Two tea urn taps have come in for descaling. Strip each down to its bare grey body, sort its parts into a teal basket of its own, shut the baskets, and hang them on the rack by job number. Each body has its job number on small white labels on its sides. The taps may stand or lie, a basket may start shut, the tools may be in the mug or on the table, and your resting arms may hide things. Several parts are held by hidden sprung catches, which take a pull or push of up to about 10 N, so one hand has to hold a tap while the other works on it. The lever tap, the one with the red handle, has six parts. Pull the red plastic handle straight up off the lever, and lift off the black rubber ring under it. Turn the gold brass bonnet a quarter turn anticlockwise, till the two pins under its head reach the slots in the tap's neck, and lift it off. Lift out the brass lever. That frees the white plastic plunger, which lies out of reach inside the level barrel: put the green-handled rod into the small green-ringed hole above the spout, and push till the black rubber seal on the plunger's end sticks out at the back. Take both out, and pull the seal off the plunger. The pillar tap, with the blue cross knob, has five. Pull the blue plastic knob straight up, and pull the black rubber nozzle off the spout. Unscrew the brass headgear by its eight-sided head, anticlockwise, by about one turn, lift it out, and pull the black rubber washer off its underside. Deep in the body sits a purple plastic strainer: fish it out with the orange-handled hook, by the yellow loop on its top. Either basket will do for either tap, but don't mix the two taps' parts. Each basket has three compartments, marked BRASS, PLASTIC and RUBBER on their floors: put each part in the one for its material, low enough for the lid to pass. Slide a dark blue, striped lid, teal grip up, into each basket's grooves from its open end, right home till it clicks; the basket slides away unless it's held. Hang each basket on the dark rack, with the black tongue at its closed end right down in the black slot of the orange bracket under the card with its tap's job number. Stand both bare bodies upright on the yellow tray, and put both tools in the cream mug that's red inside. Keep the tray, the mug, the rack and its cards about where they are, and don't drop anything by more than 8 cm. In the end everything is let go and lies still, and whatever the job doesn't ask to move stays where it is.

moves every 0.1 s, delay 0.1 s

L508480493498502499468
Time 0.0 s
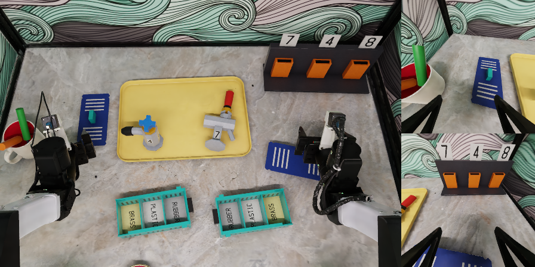C564 R578703351507541591600497493094 L410707347474549583596502528094

L516461487495505499468
L526444483494506499484
L535440484493508498500
L543459480487507498500
L544475475482506499500
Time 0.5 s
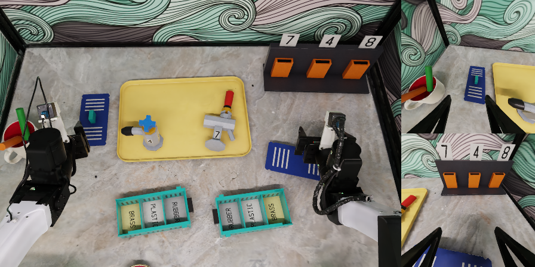C564 R578703351507541591600497493094 L419686345482547586598500520062

L542488477482504500500
L536492480485502501500
L532493483488500501500
L533497489490499501500
L535499495491499501500
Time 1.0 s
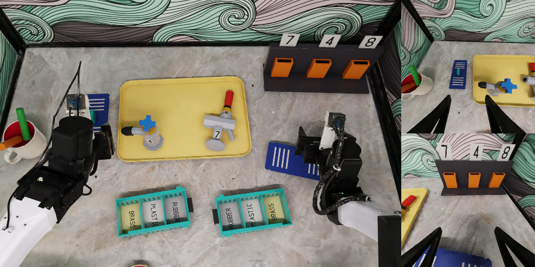C564 R578703351507541591600497493094 L439678340493560580600501509062

L535502498492499501500
L533507502493499501500
L532511505494500501500
L529513508495500500500
L520509506497499500500
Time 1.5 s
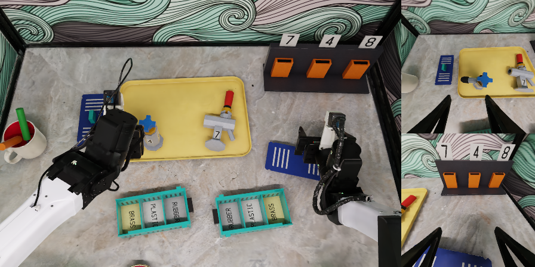C564 R578703351507541591600497493094 L455681340497568573600501503062

L515507508499499500500
L512506510500499500500
L512506512500500500500
L511505512
L511502510501500499500
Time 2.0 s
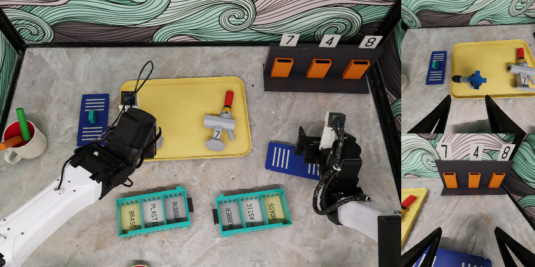C564 R578703351507541591600497493094 L461688342497572569600502502062

L511499510
L511499509501501498500
L511500508
L511500508
L510500508501501499500
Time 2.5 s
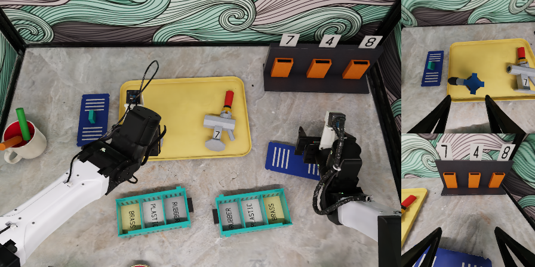C564 R578703351507541591600497493094 L463691344498573569600502501062

L509498507
L508496505
L507495504
L506495504
L506495504
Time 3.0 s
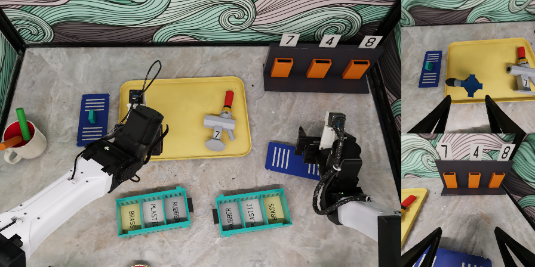C564 R578703351507541591600497493094 L464692345498573569600502501062

L506495504
L505496503
L502498501
hold
hold
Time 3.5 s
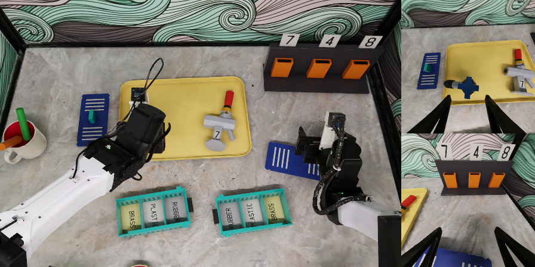C564 R578703351507541591600497493094 L465690346499572569600501500062

hold
L500506504500502500500
L501511508500503500500
L501515510500504500500
L500513506500504500500
L497511506
L496511505
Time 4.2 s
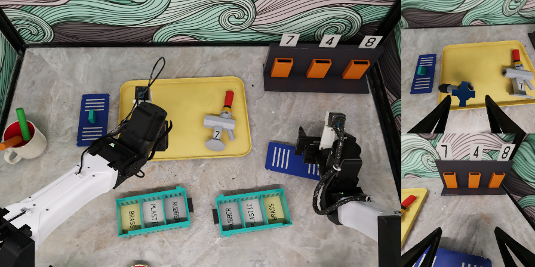C564 R578703351507541591600497493094 L467693349502571570600499498062

L496514505
L496516504498502502500
L496514504498501502500
L495513504
L495510503
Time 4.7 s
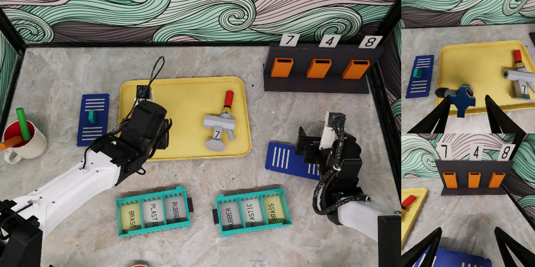C564 R578703351507541591600497493094 L468696351503571570600499497062

L496506502
L496504501
L496504500
L496504500
L496504500
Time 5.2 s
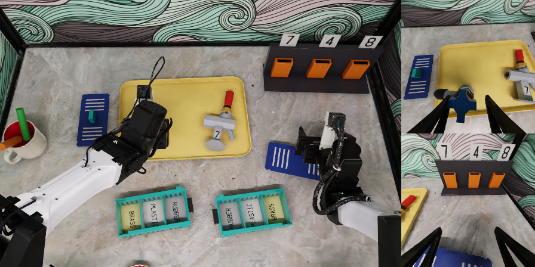C564 R578703351507541591600497493094 L467697352503571570600499497062

L496504499
L497505499
L498504498
L498504498
L499503498
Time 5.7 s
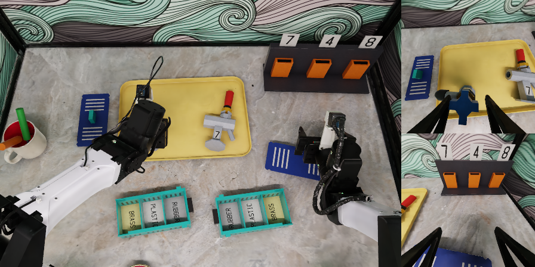C564 R578703351507541591600497493094 L467697352503572570600500496062

L499502499
hold
hold
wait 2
L500500500500500500460
L500500500500500500460
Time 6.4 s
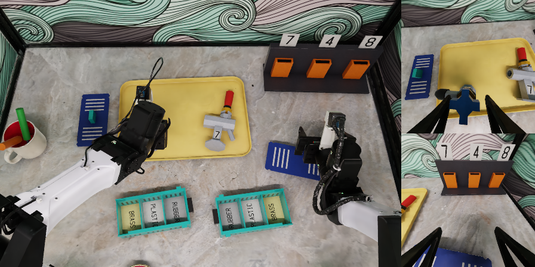C564 R578703351507541591600497493094 L466698352503572569600500496053

L500500500500500500460
L501500500500500500460
L501499500500500500460
L501499500500501500460
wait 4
R496479492500499499472 L501484500
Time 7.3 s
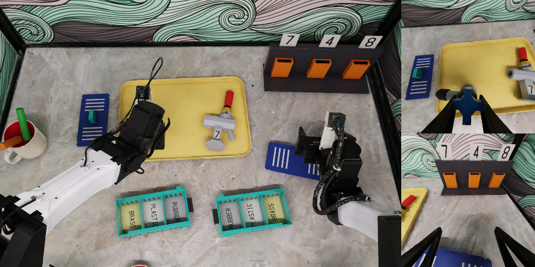C564 R578703351507541591600497493094 L466698352502572569600500496041

R491457484500498498472 L501469500
R486438478502497497486 L501455500
R482433475501496496500 L502443500
R483453475496497496500 L506442500504504496490
R486472474492498496500 L508446498504508493490
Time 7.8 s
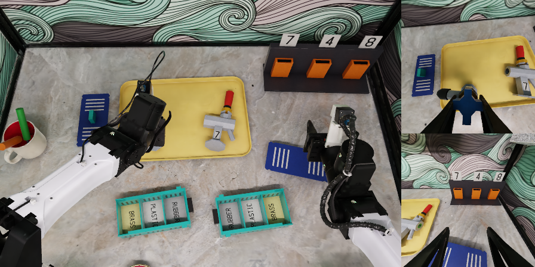C564 R573680345503533594600496498067 L467692351502576565600502495041

R487481475491499496500 L510453496503512491490
R492491481492500496500 L509462498503510493490
R491484481495501496500 L512463497503511492490
R488478480496501496500 L516461496504513491490
R484469477498500497500 L519457496504515489490
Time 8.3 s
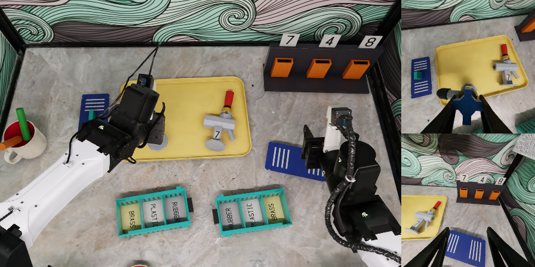C564 R567672337501539592600492502067 L470687349515579560598495482041

R491472483 L515457500506511490490
R491477481499503499500 L517457499506512490490
R487482479498503498500 L519459496506513489490
R480476475499501498500 L522459495505515488490
R490477481501503499500 L518460497506512490490
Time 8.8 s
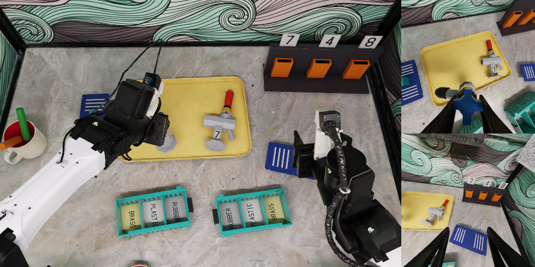C564 R557662330498540592599488508067 L475684346529579553594486468041

R492479480501505499500 L519459497506513489490
R488484478500505499500 L521460496506514489490
R479482474500503498500 L523461494505515488490
R489484482501505499500 L519463497505512489490
R490490483501507499500 L520464496505513489490
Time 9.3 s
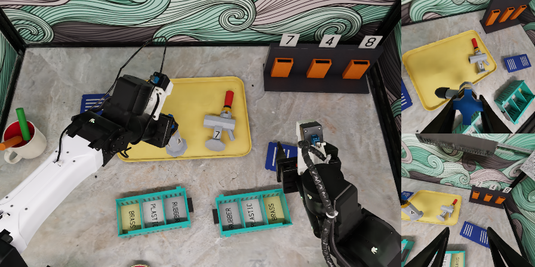C564 R546655321493539592598485514067 L481680343543578545587478455041

R487495482500507498500 L522467495504514488490
R476495477501505498500 L525468493503516488490
R488493484502506499500 L521471496503513489490
R490499486502508499500 L522473495503514489490
R489504486502508499500 L523475493502515489490
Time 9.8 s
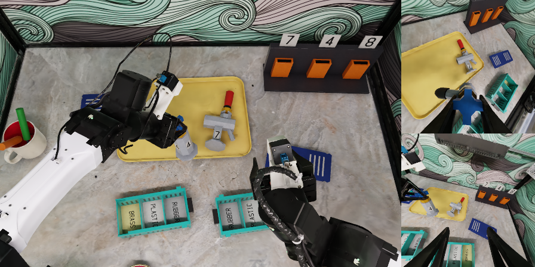C564 R535654313492540591597482516067 L487676340556574537577470444041

R477507483503505499500 L526475492501517488490
R486505488503505500500 L522474494502514489490
R490510493504506500500 L523474492502515489490
R489513495504506500500 L524474490501516488490
R482523494504504499500 L527474489501518487490
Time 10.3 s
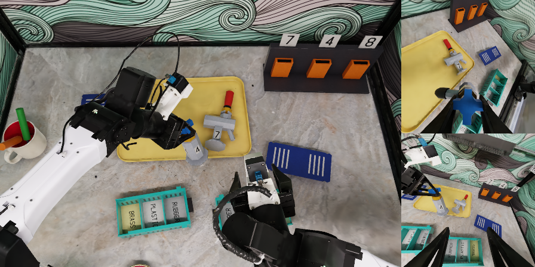C564 R526659307493540591597480516067 L493676337565571525566463435041

R487519496503503499500 L522476491501514488490
R491523500504503500500 L522476489501515488490
R492525504505503501500 L524475487500517487490
R489532505504502499500 L527474487500518487490
R490526504504502499500 L524475487500516488490
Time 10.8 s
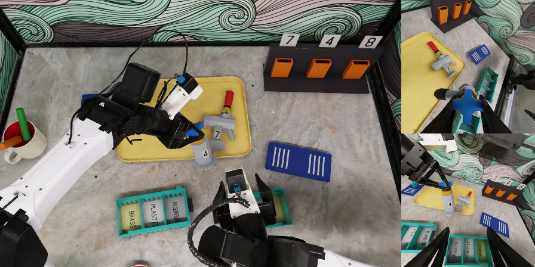C564 R519670306494540591596477517067 L498675335573567513553456427041

R494510503504502501500 L526475483499518487490
R498500502505502501500 L527474481499519486490
R501496501504502501500 L528474480499520486490
R503498501504502499500 L522476482499516488490
R505499500503502498500 L519476483499514489490
